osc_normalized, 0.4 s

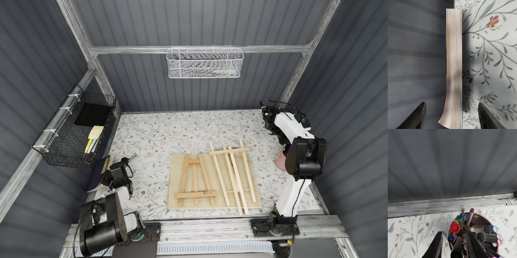R 355 -461 181, -9 -80 -59, -99 11 0, 28. L 239 484 58, 45 73 -52, 0 -58 -81, 60. Camera -130 55 876, 64 -1 -77, -3 -100 -1

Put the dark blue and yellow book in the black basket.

[-0.001, 0.000, -0.002, 0.000, 0.000, 0.000, 0.40, 0.032, -0.012, -0.049, 0.035, 0.058, 0.014, -0.33]
